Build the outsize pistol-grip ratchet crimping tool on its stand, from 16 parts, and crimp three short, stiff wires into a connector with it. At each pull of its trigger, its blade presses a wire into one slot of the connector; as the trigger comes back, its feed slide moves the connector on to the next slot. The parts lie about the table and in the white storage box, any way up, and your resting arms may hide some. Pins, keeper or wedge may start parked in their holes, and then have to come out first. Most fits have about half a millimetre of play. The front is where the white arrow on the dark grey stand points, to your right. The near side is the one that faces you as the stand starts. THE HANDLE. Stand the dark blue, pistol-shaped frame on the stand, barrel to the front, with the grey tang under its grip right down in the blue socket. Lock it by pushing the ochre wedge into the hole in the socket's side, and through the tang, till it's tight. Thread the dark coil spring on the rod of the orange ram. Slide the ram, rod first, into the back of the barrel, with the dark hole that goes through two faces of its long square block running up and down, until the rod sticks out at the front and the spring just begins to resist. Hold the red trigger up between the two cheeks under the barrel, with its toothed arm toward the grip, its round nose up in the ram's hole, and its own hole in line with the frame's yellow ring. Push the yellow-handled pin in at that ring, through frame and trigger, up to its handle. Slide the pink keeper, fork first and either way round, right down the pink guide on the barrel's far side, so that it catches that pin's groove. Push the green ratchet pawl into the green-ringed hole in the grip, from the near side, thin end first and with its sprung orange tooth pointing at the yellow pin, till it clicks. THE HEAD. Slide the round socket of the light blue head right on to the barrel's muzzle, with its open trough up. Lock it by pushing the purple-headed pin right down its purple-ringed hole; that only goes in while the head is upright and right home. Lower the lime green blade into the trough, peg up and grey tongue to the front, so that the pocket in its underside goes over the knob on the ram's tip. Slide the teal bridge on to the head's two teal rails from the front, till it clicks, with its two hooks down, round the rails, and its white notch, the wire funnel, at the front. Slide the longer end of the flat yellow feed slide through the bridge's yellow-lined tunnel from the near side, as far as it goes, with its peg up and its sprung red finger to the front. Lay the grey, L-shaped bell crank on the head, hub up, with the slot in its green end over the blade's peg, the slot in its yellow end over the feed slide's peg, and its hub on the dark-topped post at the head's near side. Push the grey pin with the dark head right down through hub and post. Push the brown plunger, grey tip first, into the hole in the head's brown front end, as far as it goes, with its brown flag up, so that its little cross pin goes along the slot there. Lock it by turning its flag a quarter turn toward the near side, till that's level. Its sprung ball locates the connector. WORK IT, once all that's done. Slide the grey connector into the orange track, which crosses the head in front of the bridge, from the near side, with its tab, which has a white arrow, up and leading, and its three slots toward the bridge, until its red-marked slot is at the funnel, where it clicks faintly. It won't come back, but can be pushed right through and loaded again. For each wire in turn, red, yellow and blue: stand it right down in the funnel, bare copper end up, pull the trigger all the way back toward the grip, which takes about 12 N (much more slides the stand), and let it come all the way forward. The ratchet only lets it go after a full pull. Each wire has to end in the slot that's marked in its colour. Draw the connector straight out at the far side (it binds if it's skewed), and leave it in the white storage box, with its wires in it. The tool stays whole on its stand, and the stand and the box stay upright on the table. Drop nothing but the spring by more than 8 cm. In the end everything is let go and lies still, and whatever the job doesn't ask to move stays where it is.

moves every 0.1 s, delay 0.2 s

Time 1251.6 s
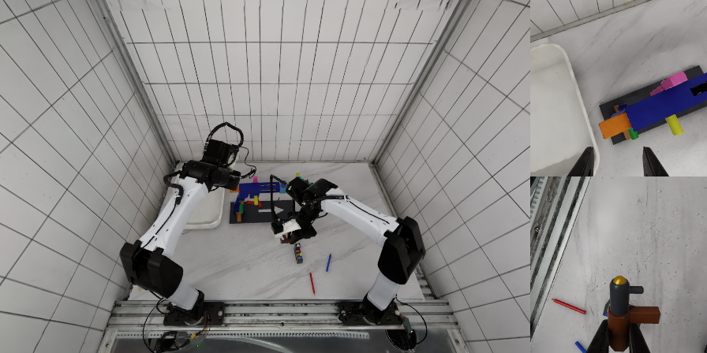C549 R523683334462589473468515594014 L469655380516580558595503469033

R478481523490525513490 L499500502
R480483519493518511490 L499500503
R481485518494516511490 L500500503
R483487517495515510490 L500500502
R484488518495515510490 L500500502
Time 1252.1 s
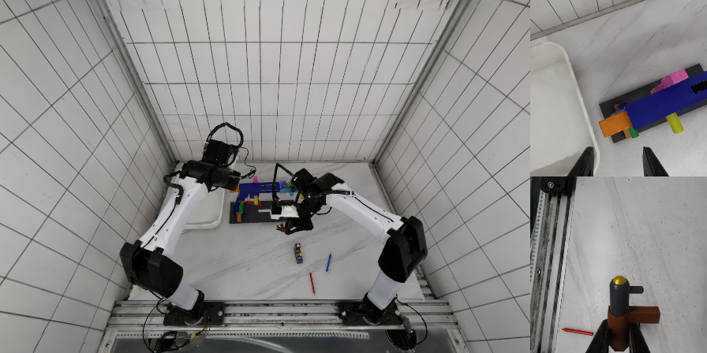C549 R519678340449583477493522597014 L469655380516580557595503469033

R485488516496512509490 L501500502
R486488515497510509490 L501500502
R487488515498508509490 L500500502
R487489515499508509490
R488489515499508509490
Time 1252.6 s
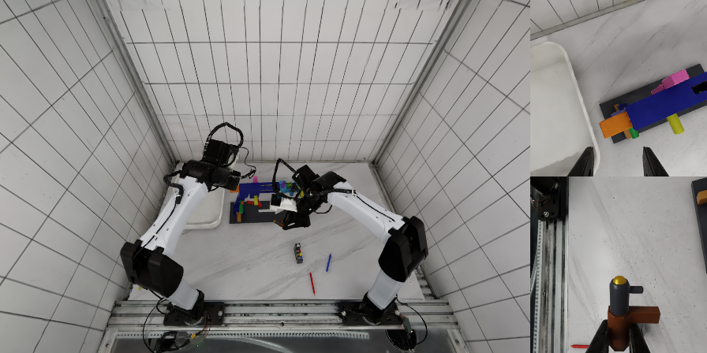C549 R518676343443580480506528596014 L469655380516580557595503469033

R488489515500507509490
R489491513500505508490
R490491511501503507490
R490492508501502507490
R491493508501501507490
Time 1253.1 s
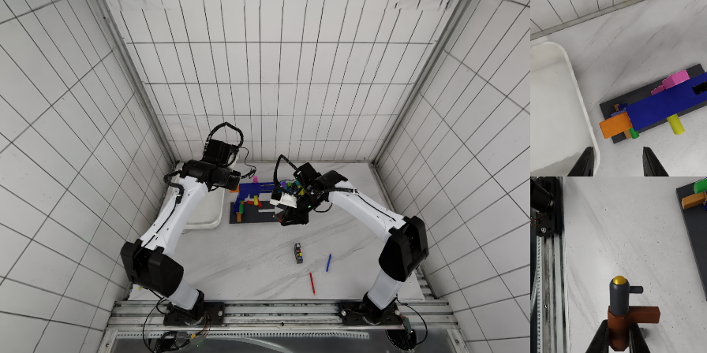C549 R517675346440578483513530594014 L469655380516580557595503469033

R491493507502501507490
R491493507502500506490
R493495505502500505490
R495497503501500504490
R497498502
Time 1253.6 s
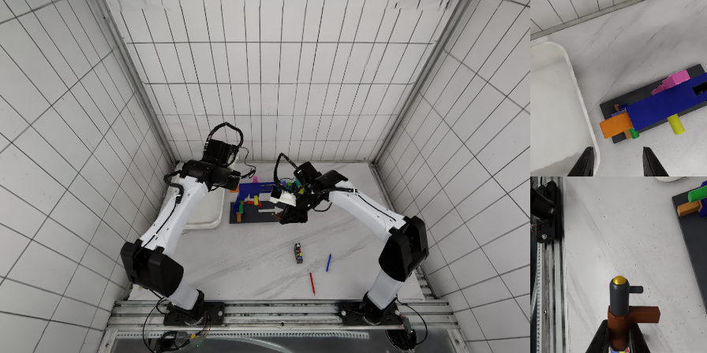C549 R515673347436576485513530595014 L469655380516580557595503469033

hold
hold
R502502499
R502502499
R502502499
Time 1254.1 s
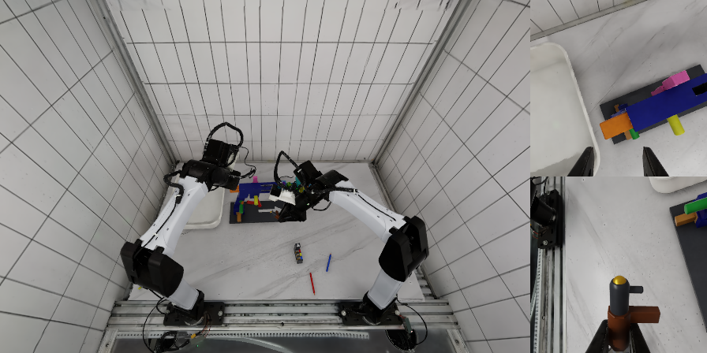C549 R514673348434574486512529595014 L469655380516580558595503469033

R501502499
R501502498
R501502498
R501502498
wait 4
L499500491503506505500
L498500483506513510500
L497501472508518515500
